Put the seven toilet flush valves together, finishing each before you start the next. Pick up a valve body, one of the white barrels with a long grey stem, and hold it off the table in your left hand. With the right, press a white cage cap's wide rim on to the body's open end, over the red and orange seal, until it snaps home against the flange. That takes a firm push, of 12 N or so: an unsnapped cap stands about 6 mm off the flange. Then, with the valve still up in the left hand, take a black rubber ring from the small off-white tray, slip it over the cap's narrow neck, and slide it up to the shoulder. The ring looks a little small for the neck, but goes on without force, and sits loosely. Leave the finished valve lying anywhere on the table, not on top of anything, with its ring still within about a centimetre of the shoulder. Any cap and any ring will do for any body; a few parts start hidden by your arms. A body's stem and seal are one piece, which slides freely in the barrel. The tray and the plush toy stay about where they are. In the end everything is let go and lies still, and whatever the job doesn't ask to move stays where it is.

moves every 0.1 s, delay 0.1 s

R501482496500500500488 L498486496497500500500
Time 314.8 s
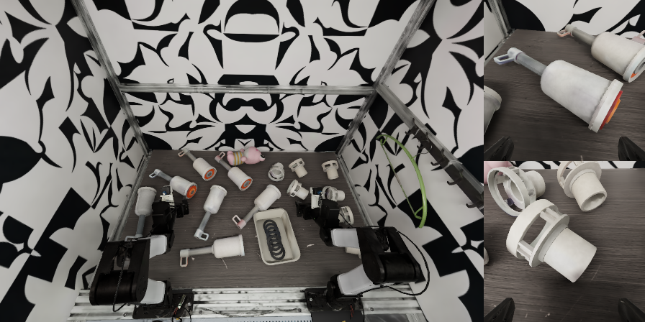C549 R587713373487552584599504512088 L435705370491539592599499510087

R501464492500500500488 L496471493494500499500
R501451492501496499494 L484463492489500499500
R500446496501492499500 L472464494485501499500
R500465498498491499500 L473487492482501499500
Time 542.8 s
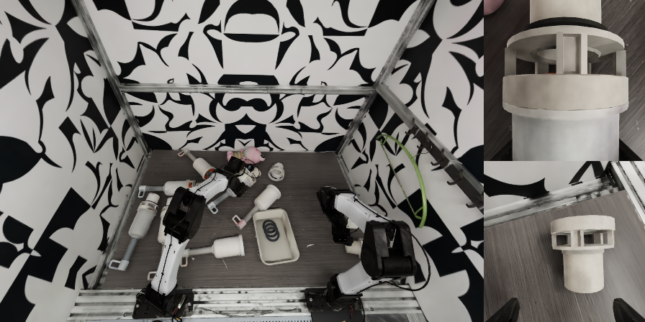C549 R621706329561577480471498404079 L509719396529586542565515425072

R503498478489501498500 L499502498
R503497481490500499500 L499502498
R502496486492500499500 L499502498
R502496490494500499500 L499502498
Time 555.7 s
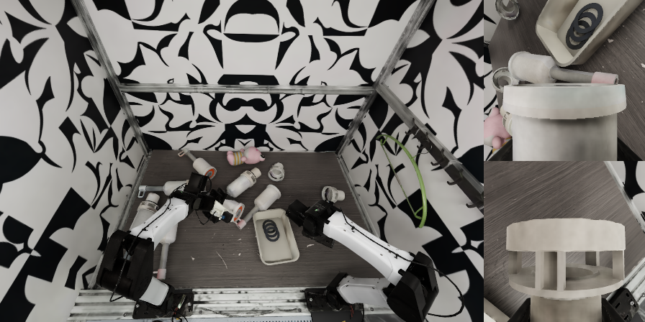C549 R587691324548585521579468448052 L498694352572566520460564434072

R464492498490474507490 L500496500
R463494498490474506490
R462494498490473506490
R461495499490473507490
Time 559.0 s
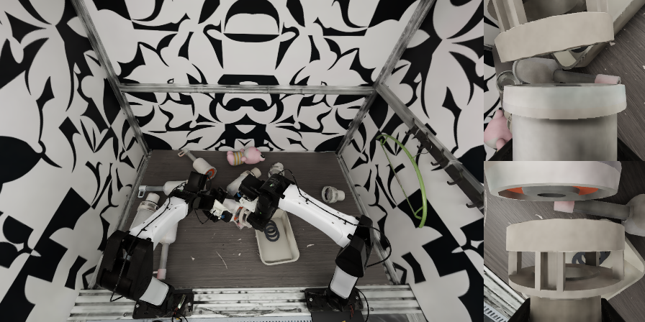C549 R526685333497600507556496582052 L498693352573565519460564435072

R491496500498499505490
R493497501499499504490
R495498502500500503490
R497501501
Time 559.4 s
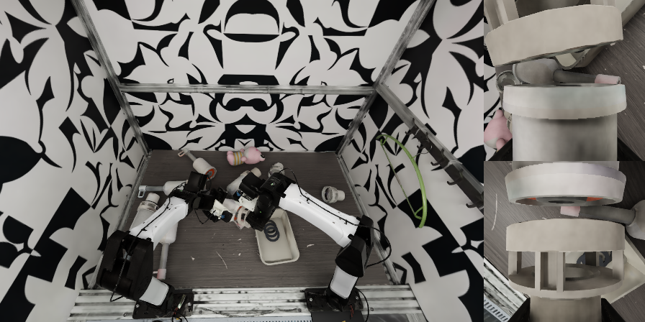C549 R524684333493600505556500583052 L498693352573565519460564435072

R498501501
R499502501
hold
hold
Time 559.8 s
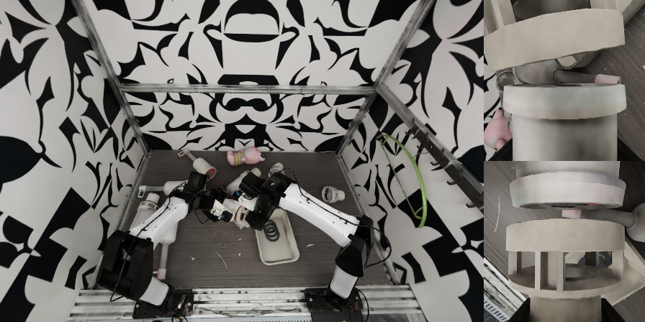C549 R523684333491600505556500583052 L498693352573565519460564435072

R501502500
R502502500
R502502499
R502502499
R502502500
R502502500
R501501500
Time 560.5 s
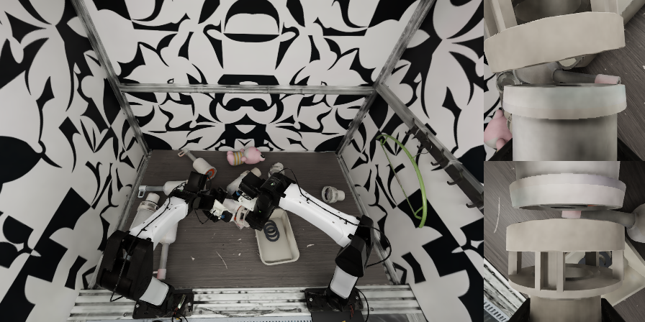C549 R523684333491599505556500583052 L498693352573565519460564435072

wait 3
L502500498
L505500495
L507500493
L509500492
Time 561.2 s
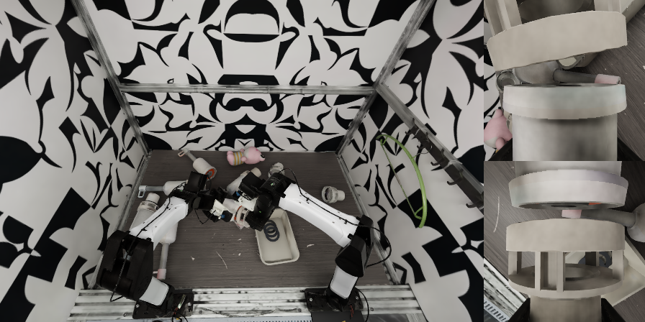C549 R523684333492600505556500583052 L498693352573565520460564434072

L509500491
L507502491
R500503500501500501490 L504504493
R499507500502500503490 L502505494
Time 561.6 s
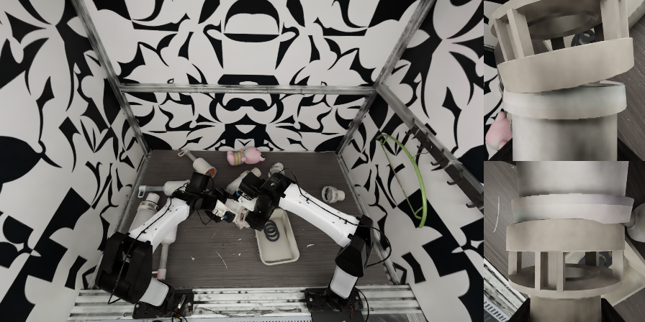C549 R523684333492600505556500583052 L501692351573565520461565435072

R499510500502500503490 L501504494
R500508500 L503500494
R501505499 L506496494500502497490
R501504499501500502490 L507495495500502496490
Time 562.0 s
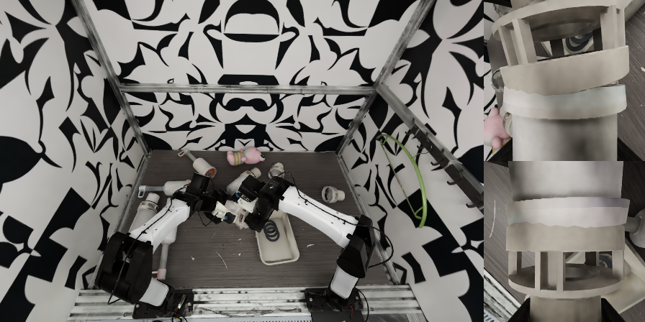C549 R522688334490599507556500583052 L499694351570568521460562433072

R501503499503500504490 L507493496501503496490
R500503500504499507490 L507492497502503496490
R499503501506499509490 L506491498502503496490
R497504502506499511490 L505491498502502496490
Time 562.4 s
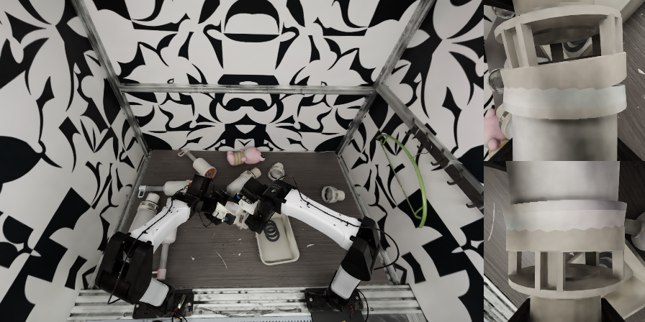C549 R523690334486599509556500583052 L500695350570568521460562432072

R496505503507499512490 L504492498501502496490
R495505503507499513490 L503493499501502497490
R493502504505500515490 L505494497500503497490
R491498506502500517490 L506495496500503497490
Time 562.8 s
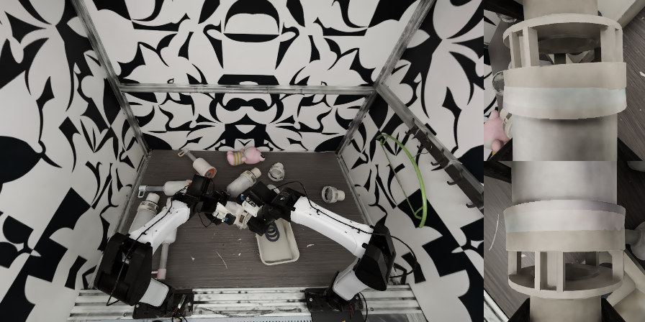C549 R522691334474595516555501583052 L500694350571567521460563433072

R489493508497500518490 L508495493499504496490
R485489510494500519490 L510495490498505496490
R485489508496499515490 L509496489497505496490
R485490507499498512490 L508498488496505497490
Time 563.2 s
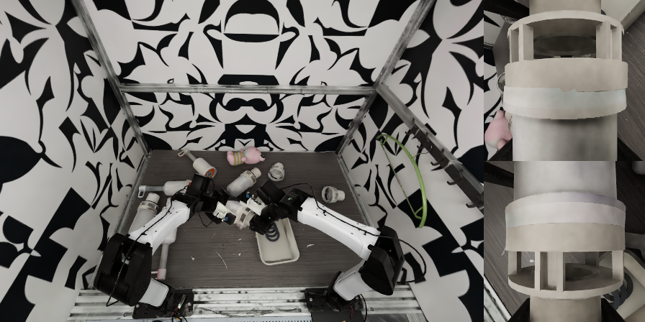C549 R522691335462592511556514582052 L501693350573565522461565435072

R487492507502498508490 L507500489496504498490
R487493507503499507490 L507501489495504498490
R487493508504499506490 L507502489495504498490
R487493508504499506490 L506502489495504498490
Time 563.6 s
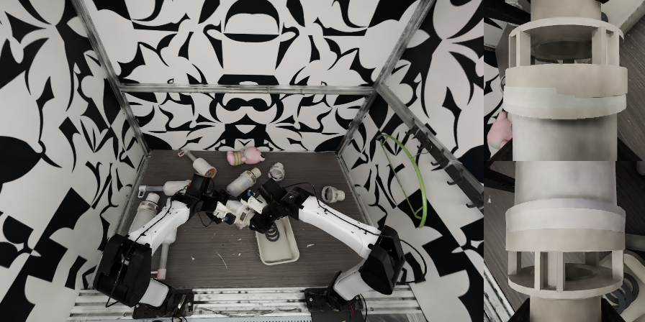C549 R522690334460591508556518581052 L501692350573565522461566436072

R488493508504499506490 L506502489495504498490
R488493508504499506490 L506502489496504498490
R484490512505499508490 L510500487496505497490
R482487515505499511490 L512499484495506497490
R477483518507499513490 L515499480494508495490
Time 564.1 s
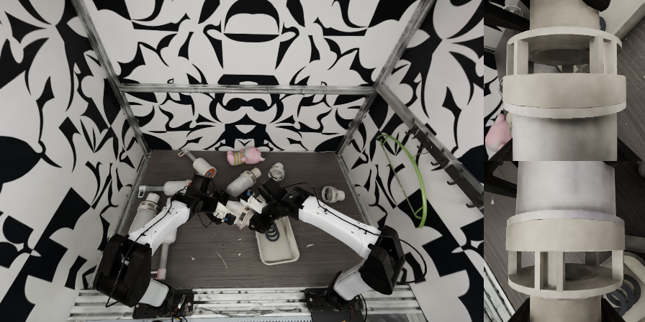C549 R521690334458591507555519581052 L502692349574564520461565435072

R473480522509498515490 L518497477494510494490
R468476526512498516490 L520496473493512493490
R464471529514498518490 L523495469492514492490
R460467533517498520490 L526493465491515491490
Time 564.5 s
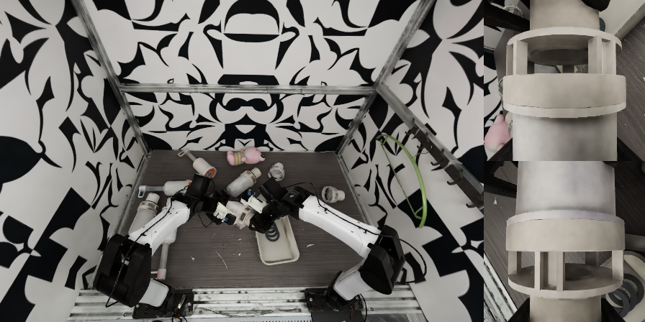C549 R521690334457590505555521581052 L502692349574565520461565435072

R456462537519498522490 L529492461491517490490
R457462537519498522490 L529492462491517490490
R457462537519498522490 L529492462491517490490
R457462537519498522490 L528491463491517490490
R457462537520498522490 L528491463492517490490
R465470531516499518490 L522493472493513492490
R471477526513499514490 L517495479495510494490
R476482522511499512490 L514497484496508495490
R478483521510499511490 L513497485496507495490
R481486518509499509490 L510498489497506496490
R485489515507500508490 L507499492498504497490
R487491513506500506490 L506499494498503498490
R489492512505500506490 L504500495499503498490
R491494510505500505490 L502500497499502499490
R493495508504500504490 L501501499499501499490
R495497507503500502490 L499501501500500500490
R497499505 L498502503500499501490
R497499505 L498502503
R497499505 L498502502
R497498505 L498501503
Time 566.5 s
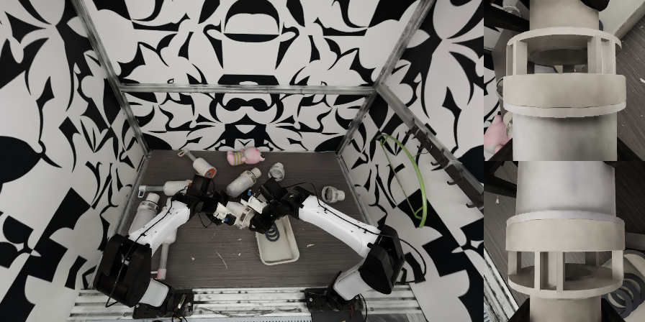C549 R521690333457590504555522581052 L502692348574565519460564434072

R497498505 L498501503
R497498505 L498501503
R497498506 L498501503
R497498505 L499501503
R497498505 L499501502
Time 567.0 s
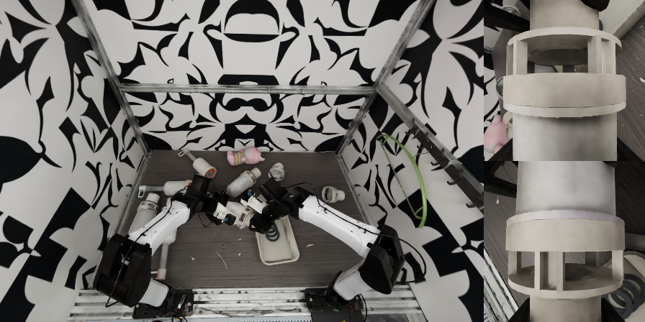C549 R521690334457590504555523581052 L502693348573565519460564434071

R498498505 L499501502
R498498505 L499501502
R498498505 L499501502
R498498505 L500501502
R498498504
R498498504
R498498504
R498497504
R498497504
R498497504
R498498504502500501529
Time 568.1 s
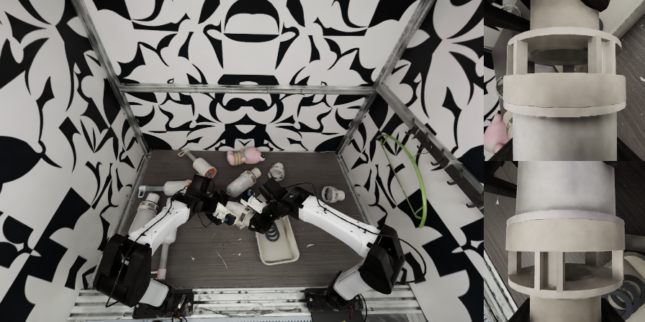C549 R521690334456590505555522581052 L501693349573565519460564434071

R498498504502500501529
R501499501500500499520 L498502502
R507503494497500496500 L490508507500495504490
R506503494497501496500 L490508507500495503490
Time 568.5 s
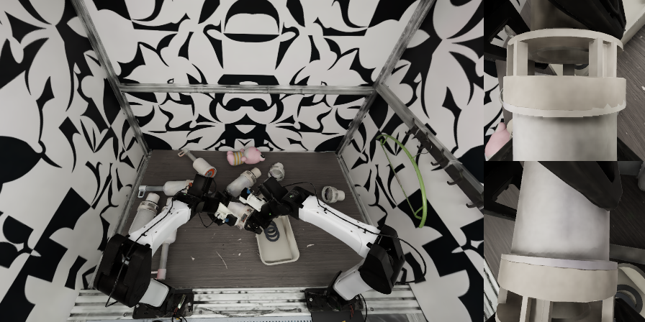C549 R519689336453588508553521582080 L504691347576563516460565436072

R506503494497501496500 L491507506500496503490
R517495489497500497500 L492507505500496503490
R528486483496500497500 L493508504500497504490
R533481480497500498500 L494508503500497504490
R541483480497507496500 L494508502500498503490
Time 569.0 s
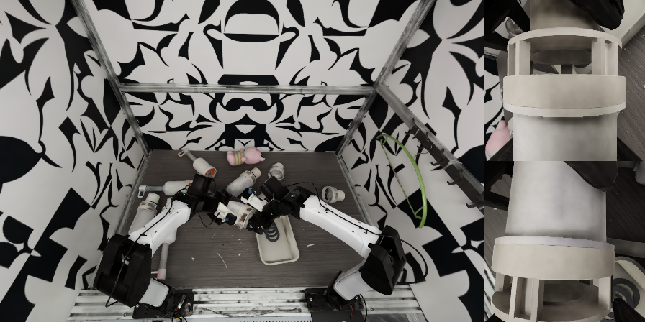C549 R522688336455589508555520581080 L504691348576563517461566435071

R546493479496513492500 L495507501500498503490
R545516485493519488500 L485503508499499499490
R542532492492523486500 L474498516498499495490
R531531495493519488500 L477496515498500494490
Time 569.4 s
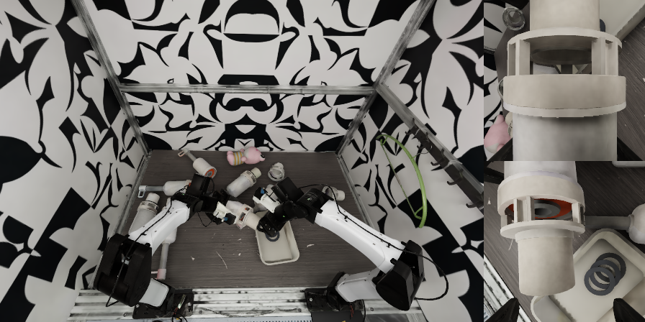C549 R532686333460591513564517574080 L500692350574564520462565434071

R525530499495519489500 L485478511498503488490
R520529504498519490500 L495460507499506482490
R517529504498518491500 L499456504499506480490
R515534504497519491500 L497459507499505478490
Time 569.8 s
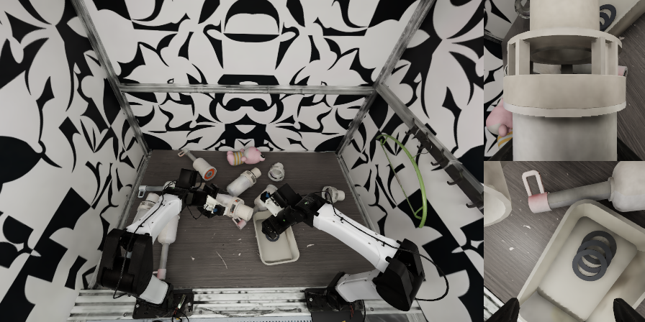C549 R539695334472595515578513561080 L492689357578558522470566431071

R513534504497519491500 L498467504497505478490
R512532503498518491500 L499470505496505479490
R509524501498513493500 L501473504497505483490
R507519499499511495500 L505476501499505487490
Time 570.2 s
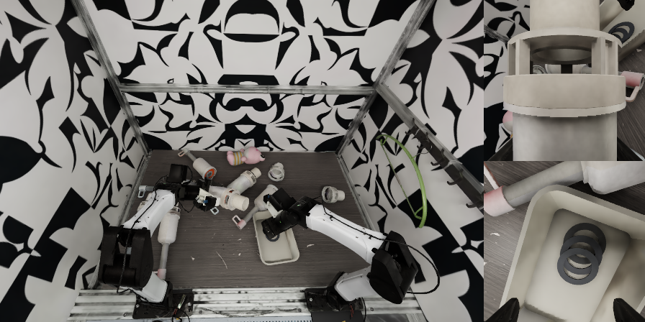C549 R542704336483597517588507547080 L489683360586546521482568429071

R506517498499509495500 L507481497500505491490
R506518496498509495500 L506485496500504493490
R506518495498507494500 L505487497500504495490
R506517494498507495500 L505488497501503495490
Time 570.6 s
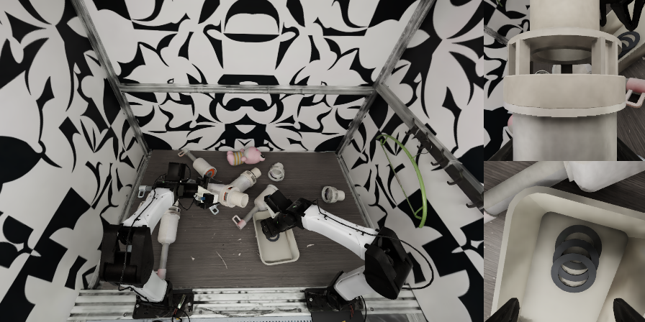C549 R543708337487597519592505539080 L489680361589541520485568429071

R506515494498506495500 L504490497500503496490
R507515494497506495500 L503494497500502497490
R507515494497506495500 L502497498
R507512493497504495500 L501498499
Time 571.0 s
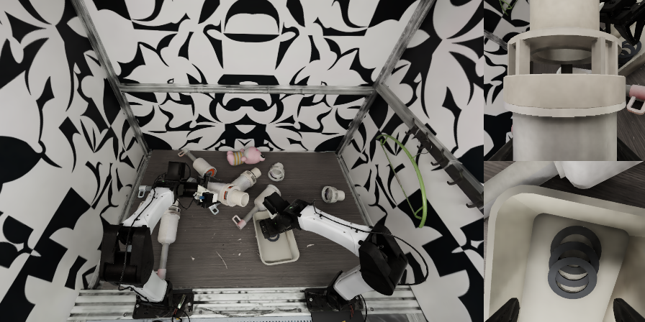C549 R543711338490598519594503534080 L490677360591537518486569429071

R507509492498503496500
R506507492498501496500
R506506492498501496500
R506506491498501496500
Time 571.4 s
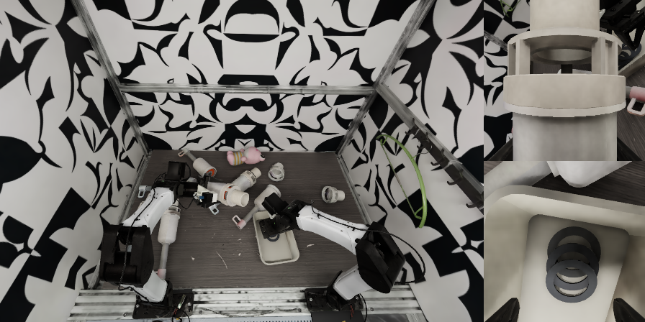C549 R543713338491598519595502532080 L490677360591536518486570430071

R506506491498501497500
R506505492498500497500
R506503495498500498500
R503500497
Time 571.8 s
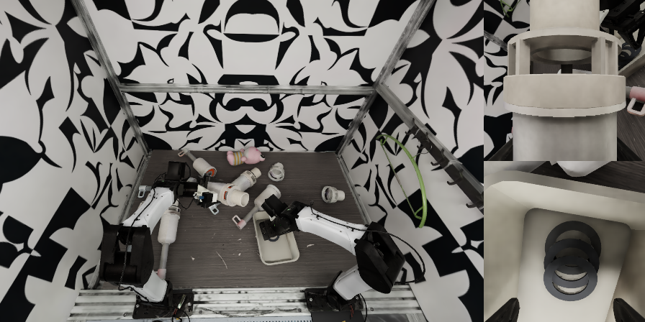C549 R544714337493598518595501531080 L490677360591536518486570430071

R503500497
R502500498
hold
hold
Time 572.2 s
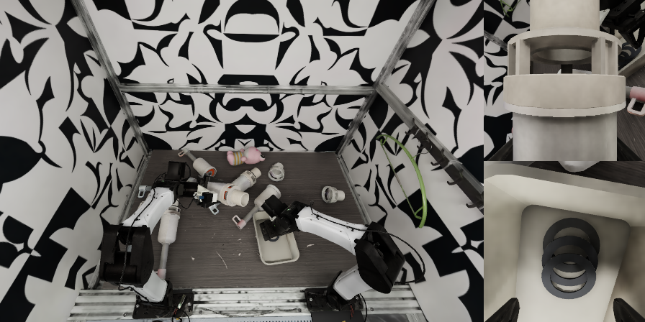C549 R545714336494598518595500531080 L490677360591536518486570430071

hold
hold
R501507500500501500500
R501514500
R501518501500502500500
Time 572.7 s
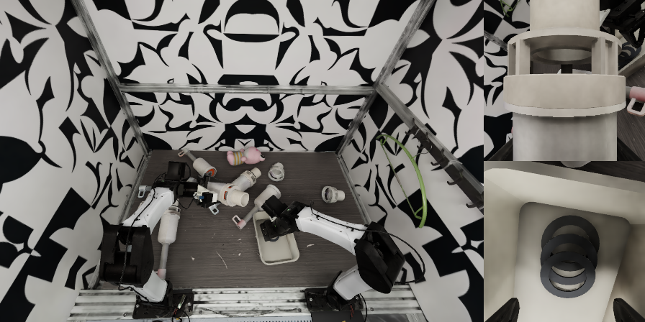C549 R545715335495598517595500531080 L490677360591536518486569429071

R498517504501503501500
R496514506502503502500
R496512507503503502500
R496508507503502502500
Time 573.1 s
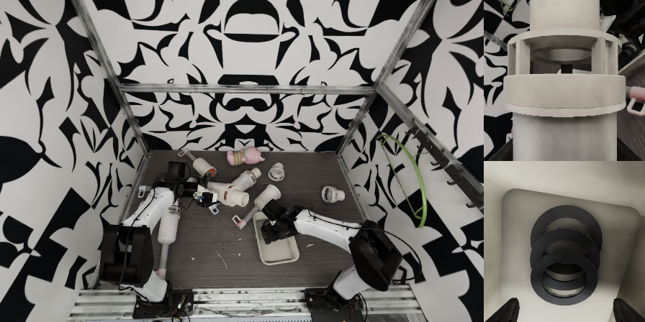C549 R546720334496599515595499530080 L490677360591536518486569429071

R496508507502502502500
R496508506
R496510506
R497509505
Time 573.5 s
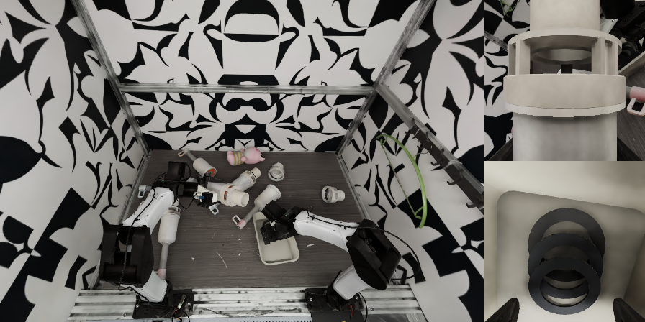C549 R546722335496599516596499529080 L490677360591536518486569429071

R497506505
R496503505
R497502505
R497502505
